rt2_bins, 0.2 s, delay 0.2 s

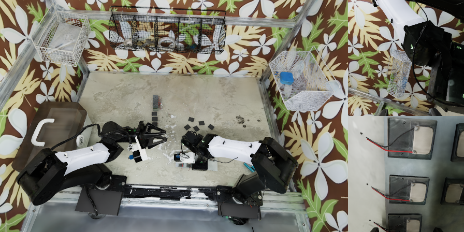R 125 -115 25, 2 4 -100, 100 5 2, 45. L 139 43 274, 1 -99 17, -27 -17 -95, 35. Camera -169 -16 926, 52 3 -85, 9 -100 2

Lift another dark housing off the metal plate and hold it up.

0 128 127 125 127 129 128 131 128 128 128 128 128 128 158
